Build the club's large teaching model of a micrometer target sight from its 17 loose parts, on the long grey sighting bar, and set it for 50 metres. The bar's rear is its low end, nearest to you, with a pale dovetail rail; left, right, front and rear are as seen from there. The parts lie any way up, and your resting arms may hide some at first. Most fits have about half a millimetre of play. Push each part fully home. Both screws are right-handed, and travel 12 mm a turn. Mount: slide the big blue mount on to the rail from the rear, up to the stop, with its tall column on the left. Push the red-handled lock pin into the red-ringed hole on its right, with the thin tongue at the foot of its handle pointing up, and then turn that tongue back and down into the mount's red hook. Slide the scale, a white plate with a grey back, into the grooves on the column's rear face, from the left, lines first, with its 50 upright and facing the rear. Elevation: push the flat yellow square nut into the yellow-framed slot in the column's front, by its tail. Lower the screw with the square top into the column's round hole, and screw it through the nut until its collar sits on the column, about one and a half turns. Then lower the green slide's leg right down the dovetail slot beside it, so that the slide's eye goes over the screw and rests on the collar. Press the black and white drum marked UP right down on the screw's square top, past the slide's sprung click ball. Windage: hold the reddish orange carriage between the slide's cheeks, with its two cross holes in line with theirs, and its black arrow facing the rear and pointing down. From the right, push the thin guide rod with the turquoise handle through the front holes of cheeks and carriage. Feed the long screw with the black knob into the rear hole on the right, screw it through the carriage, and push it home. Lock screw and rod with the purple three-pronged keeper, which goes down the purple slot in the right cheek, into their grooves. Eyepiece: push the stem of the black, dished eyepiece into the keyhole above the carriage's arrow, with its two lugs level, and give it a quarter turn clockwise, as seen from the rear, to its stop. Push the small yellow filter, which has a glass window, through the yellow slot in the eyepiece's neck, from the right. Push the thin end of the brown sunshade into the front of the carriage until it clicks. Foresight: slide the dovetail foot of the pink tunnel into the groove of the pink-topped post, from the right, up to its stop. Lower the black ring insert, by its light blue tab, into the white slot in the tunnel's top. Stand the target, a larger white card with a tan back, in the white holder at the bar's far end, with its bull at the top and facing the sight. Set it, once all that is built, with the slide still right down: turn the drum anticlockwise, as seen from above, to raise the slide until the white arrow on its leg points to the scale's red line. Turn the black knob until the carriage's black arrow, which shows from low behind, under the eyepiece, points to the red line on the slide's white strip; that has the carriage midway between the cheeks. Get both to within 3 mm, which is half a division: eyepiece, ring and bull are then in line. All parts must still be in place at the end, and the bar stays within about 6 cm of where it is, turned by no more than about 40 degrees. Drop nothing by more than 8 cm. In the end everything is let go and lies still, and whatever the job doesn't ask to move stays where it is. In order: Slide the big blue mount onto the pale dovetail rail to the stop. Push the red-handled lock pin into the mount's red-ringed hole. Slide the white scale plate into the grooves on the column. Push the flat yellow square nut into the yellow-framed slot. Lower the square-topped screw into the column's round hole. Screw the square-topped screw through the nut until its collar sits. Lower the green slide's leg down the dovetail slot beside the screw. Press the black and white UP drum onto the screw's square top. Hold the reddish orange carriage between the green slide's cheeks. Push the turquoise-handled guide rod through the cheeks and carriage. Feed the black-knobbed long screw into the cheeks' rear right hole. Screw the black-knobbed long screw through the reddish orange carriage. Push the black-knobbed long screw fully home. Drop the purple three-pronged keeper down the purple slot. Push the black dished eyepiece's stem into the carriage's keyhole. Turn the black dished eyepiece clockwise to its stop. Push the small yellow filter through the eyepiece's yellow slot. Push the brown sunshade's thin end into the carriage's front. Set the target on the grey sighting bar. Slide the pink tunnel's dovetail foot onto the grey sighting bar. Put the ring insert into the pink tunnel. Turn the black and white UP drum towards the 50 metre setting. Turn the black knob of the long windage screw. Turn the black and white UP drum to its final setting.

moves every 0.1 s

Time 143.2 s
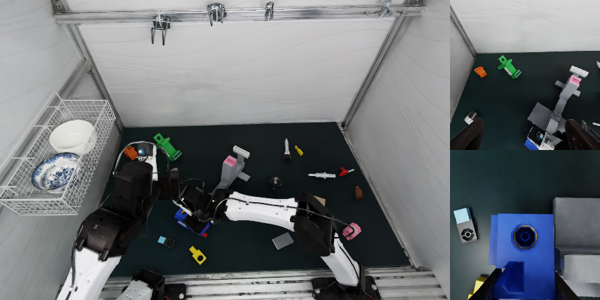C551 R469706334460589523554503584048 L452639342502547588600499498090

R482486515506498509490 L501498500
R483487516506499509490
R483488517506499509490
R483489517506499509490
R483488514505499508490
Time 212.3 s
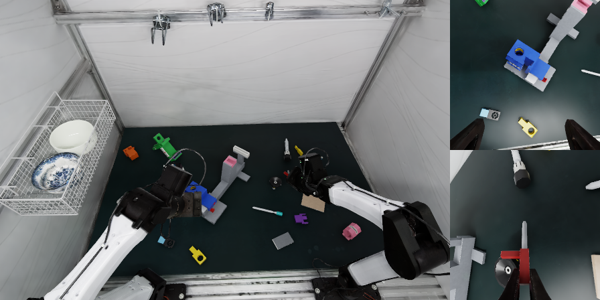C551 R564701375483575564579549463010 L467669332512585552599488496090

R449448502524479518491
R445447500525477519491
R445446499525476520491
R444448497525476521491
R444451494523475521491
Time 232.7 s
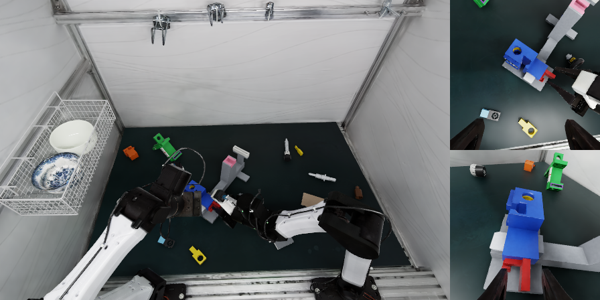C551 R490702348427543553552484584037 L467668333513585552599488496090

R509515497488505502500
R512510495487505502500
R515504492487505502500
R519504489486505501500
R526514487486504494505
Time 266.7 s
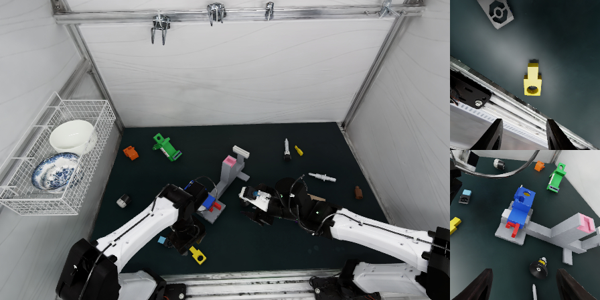C551 R515679338426553542533473591069 L471700308509598483572506569050

L490518531520496508500
L491512535519496507500
L491512537518496507500
L492511538518496507500
L491514536517496507500
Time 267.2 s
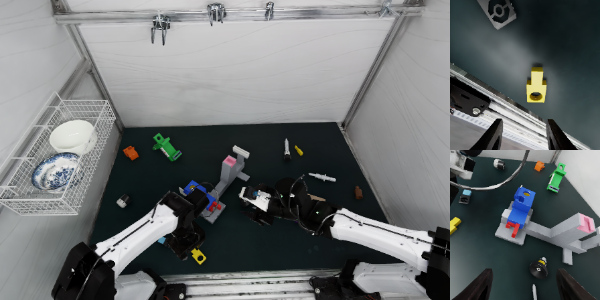C551 R515679338426553542533473591069 L471705306508599486572504569050

L491514535516496507500
L491513536517496507500
L492513536517497507500
L492510536517497507500
L492507537517496506500
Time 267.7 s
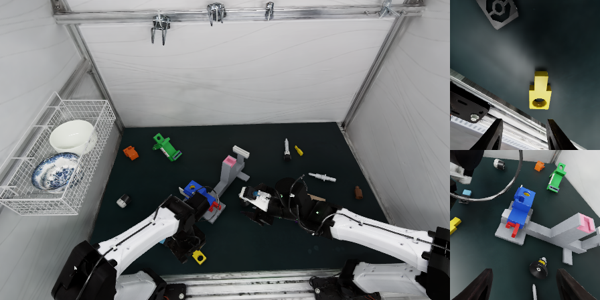C551 R515679338426553542533473591069 L470708305507599486572505569050

L492505538517496506500
L492505537516496506500
L491505537516496507500
L491505536516496507500
L492504533515497507500
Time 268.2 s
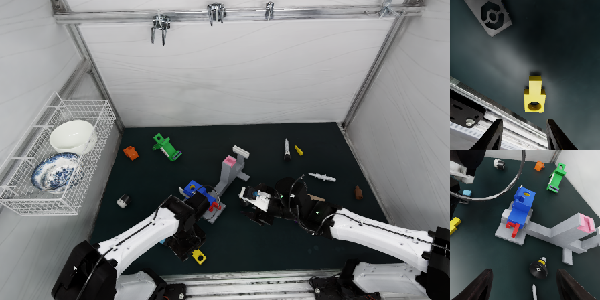C551 R515679338426553542533473591069 L471708307507599489572503570050

L492504529512497506500
L493502523510498505500
L494501517508499504500
L496499511506500504500
L497499506503501503500
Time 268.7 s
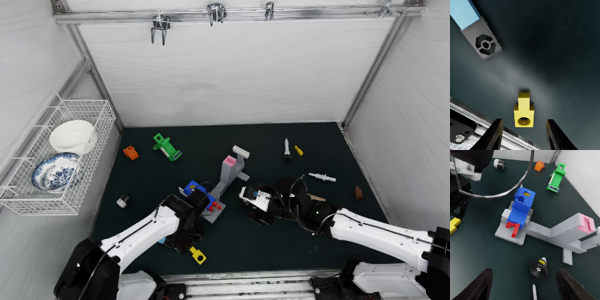C551 R515679338426553542533473591069 L469710313502600499570499572050

L498499503
hold
hold
L502498500
L501498499
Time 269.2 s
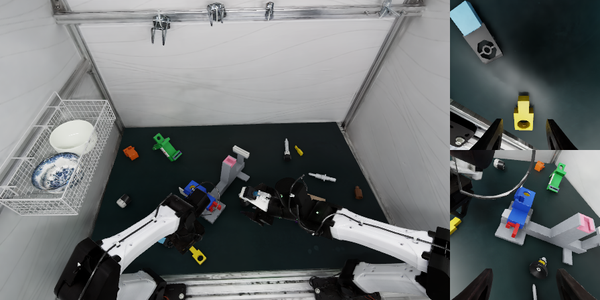C551 R515679338426553542533473591069 L468709314501600500570499572050

hold
L500500498
L500500498
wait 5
L501504500
L500507500501499499500
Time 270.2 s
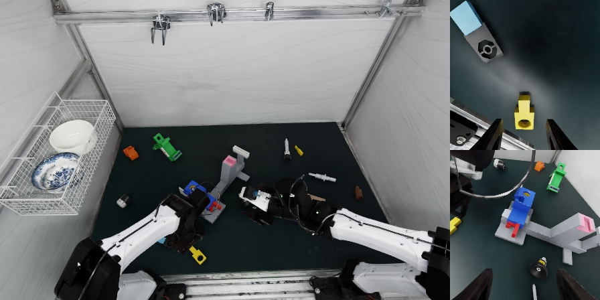C551 R515679338426553542533473591069 L468709314501600500570500571050

L499511500
L498514500
L498516499
L498516501
L498517501
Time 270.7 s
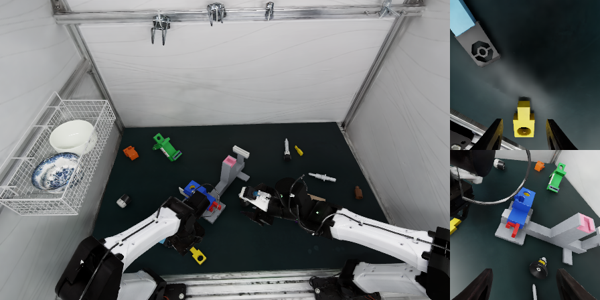C551 R515679338426553542533473591069 L468713314501600500570499571050

L498516501
L498513500
L498512500
L498512500
L498513499
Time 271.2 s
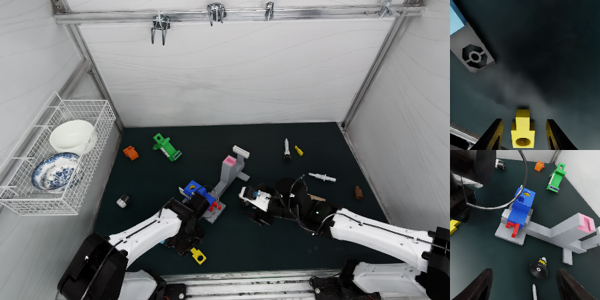C551 R515679338426553542533473591069 L468716314501600501570498571050

L498513499
L498514499
L498511499
L498509499
L498506499
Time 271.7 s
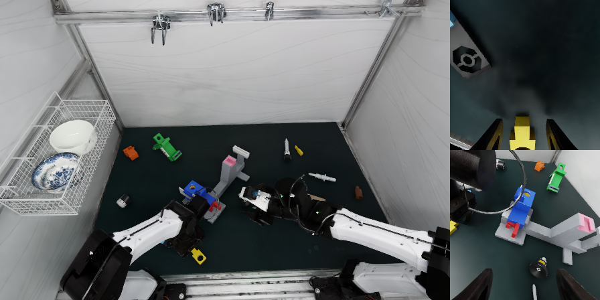C551 R515679338426553542533473591069 L468719315501600501570498571050

L498506499
L497506498
L497506497
L497504498
L499502499
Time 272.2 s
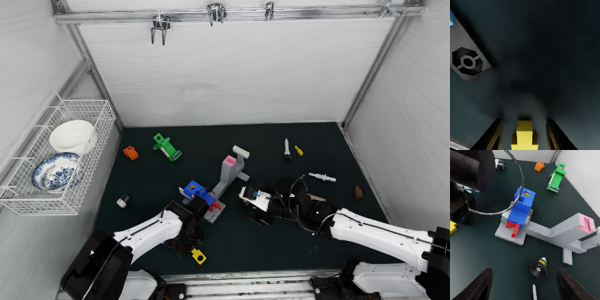C551 R515679338426553542533473591069 L467720314501600501570499572050

hold
hold
L500501499500499500460
L499500499500499501460
L499500499500499501477
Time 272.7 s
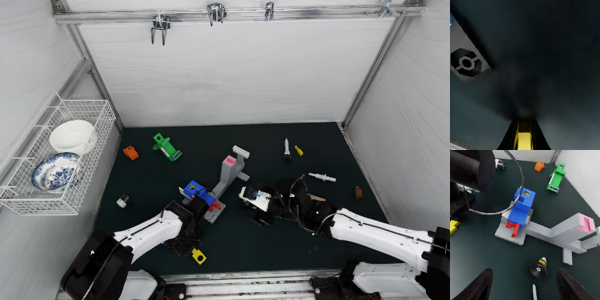C551 R515679338426553542533473591069 L468720314501600501570498572015

L500500499500500501492
L499500500500500501493
L499500500500499500493
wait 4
L499489499
L499479499
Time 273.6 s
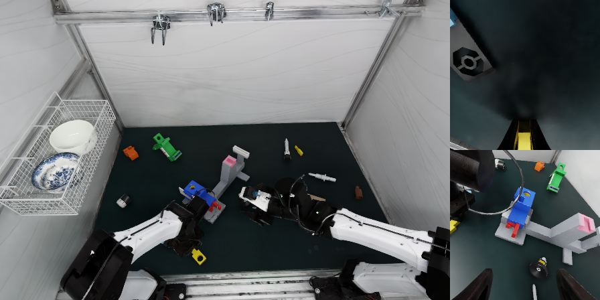C551 R515679338426553542533473591069 L467720313501600500569499572015

L499462506502504500490
L500448516504508499490
L498448527506515499490
L493455532506521500490
L491464533505525502490
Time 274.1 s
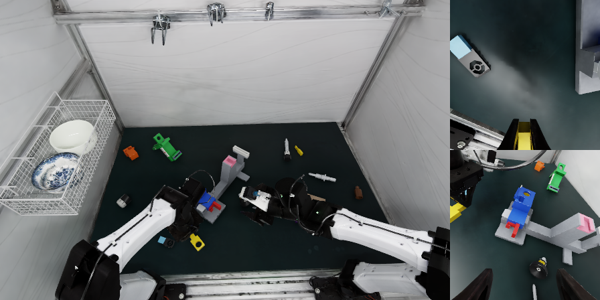C551 R515679338426553542533473591069 L467703323504600507576493565015

L491468534505528502490
L493471536506530502490
L494471538507531502490
L496473540508531501490
L498474541508531501490
